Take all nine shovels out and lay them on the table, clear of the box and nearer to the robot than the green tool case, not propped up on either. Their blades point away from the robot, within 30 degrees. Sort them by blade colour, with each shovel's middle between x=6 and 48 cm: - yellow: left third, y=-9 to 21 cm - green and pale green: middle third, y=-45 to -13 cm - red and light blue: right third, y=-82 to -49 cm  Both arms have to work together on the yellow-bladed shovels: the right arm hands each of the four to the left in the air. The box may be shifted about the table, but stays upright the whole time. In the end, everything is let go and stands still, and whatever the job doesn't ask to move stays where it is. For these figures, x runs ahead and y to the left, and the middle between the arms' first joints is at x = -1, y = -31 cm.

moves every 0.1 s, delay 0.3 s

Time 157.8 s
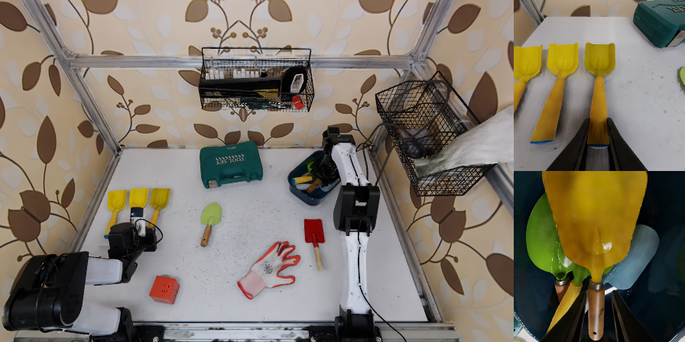C551 R559716410490598515572517433035 L404721364500558581600500500024

R497507498 L500496504
R497505498 L500496503
R497503499 L500497502
R497501500 L500498501
R497500500
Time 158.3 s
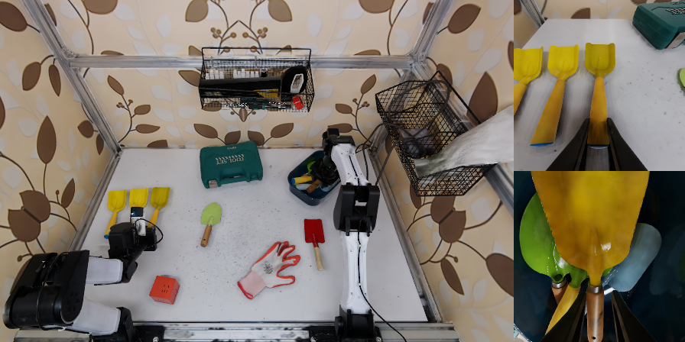C551 R559718409490599514571517432035 L404720365500557582600500500024

R498499500
hold
hold
R501498500
R501498500
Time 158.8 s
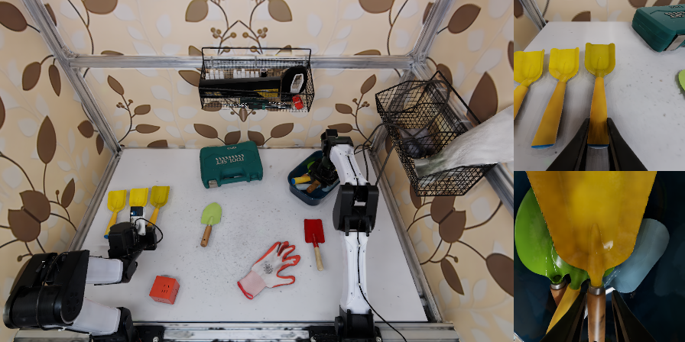C551 R558719409490599514571516432035 L404720365500556583600500500024

R501498500
R501498500
R501498500
R501498500500500499465 L500500500500500500524
R501499500500500500465 L500500500500500500524
R501499500500500500480 L500500500500500500520
R501499501500500500480
R501490501502500500480 L500488499
R501480501504500500490 L500475499
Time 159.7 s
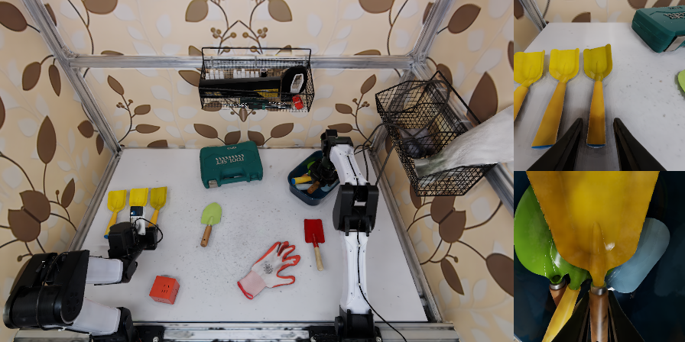C551 R558719409490599513571516432021 L404719366500556583600500500046

R501468502507500500490 L500460500
R501455502509500500490 L500455501
R501443502511500500490 L500463497494500500500
R501437503513500500490 L501474493491500499500
R501446503511500500490 L501487491489500499500
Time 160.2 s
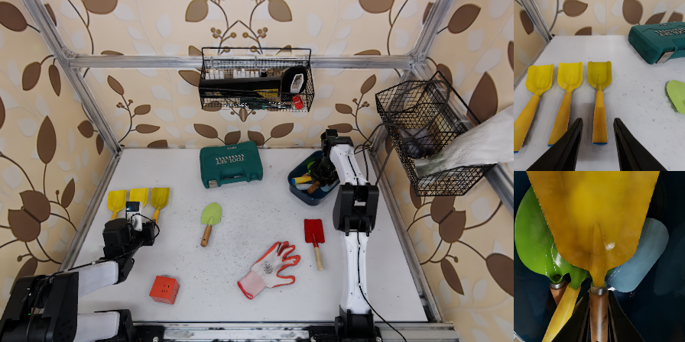C551 R558717409490598514571517432021 L404705367500549587600501500046

R500455503510500500490 L502494491490500499500
R500468503507500500490 L502501492492500499500
R500476501505500500490 L501502494494500499500
R500479502505500500490 L501501497496500499500
R500480503505500500490 L501498499
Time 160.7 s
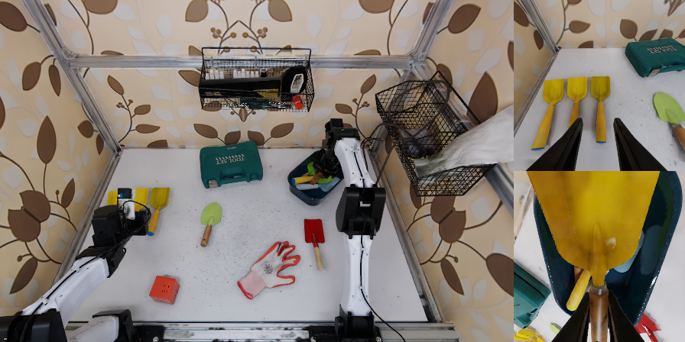C551 R558704409490597523571523433021 L404696366499553585600501500046

R500480503506500500490 L501495501
R500480503506500500490 L501494501
R500482503505500500490 L501494502
R500487503504500500490 L501497501
R500496503
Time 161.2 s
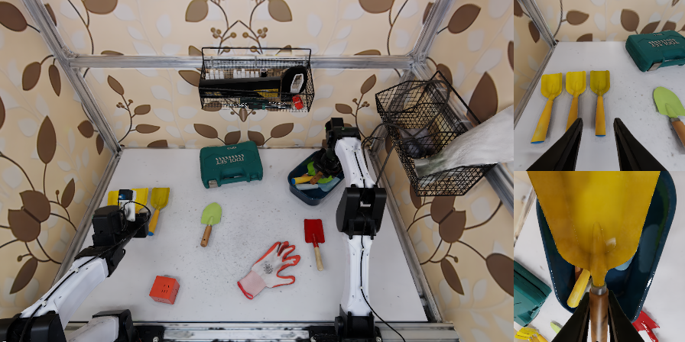C551 R558700409490597524571524434021 L404696366500556583600501500046

R500501503
R500501502
R500501502
hold
hold
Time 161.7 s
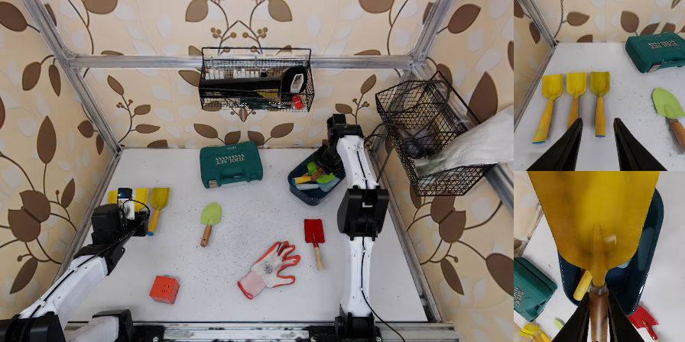C551 R558698409490596527571525434021 L404696366500556583600500500046

hold
R488502496 L512499500503503501507
R476502491500500499490 L525499500505506501507
R453502482501499498490 L548498501510512502505
R436499475502499496490 L562501500513515502500
R427496474504499495490 L571503500516518502500
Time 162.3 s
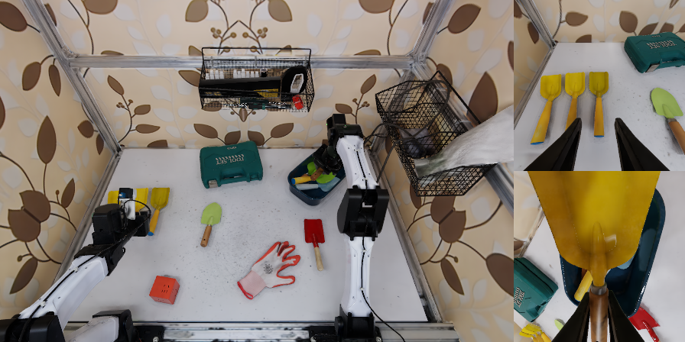C551 R556699409490596527571526435021 L408695366504555584600500496052

R427495476505501495490 L572500502518517502500
R431499477505503494490 L572497504520517501500
R435502475504505494490 L572492506522517501500
R439504475503506493490 L569488506523516500500
R442503475503506493490 L567485506523516500500
